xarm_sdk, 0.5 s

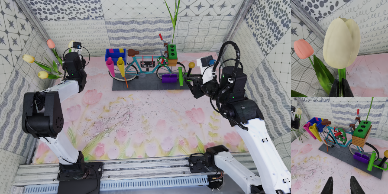R 284 -193 319, 77 51 -38, 49 -86 -16, 22. L 532 369 219, 86 48 -20, 31 -78 -54, 4. Camera -117 2 858, 51 -2 -86, -5 -100 -1
right.set_servo_cartesian([283.6, -192.5, 318.9, -156.9, -65.7, 8.2])
right.set_gripper_position(214)
left.set_servo_cartesian([531.9, 368.8, 218.7, -110.7, -54.6, -43.8])
left.set_gripper_position(35)

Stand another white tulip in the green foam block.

right.set_servo_cartesian([283.4, -192.4, 318.7, -156.9, -65.6, 8.3])
right.set_gripper_position(210)
left.set_servo_cartesian([527.9, 367.4, 263.1, -111.3, -63.1, -43.4])
left.set_gripper_position(9)
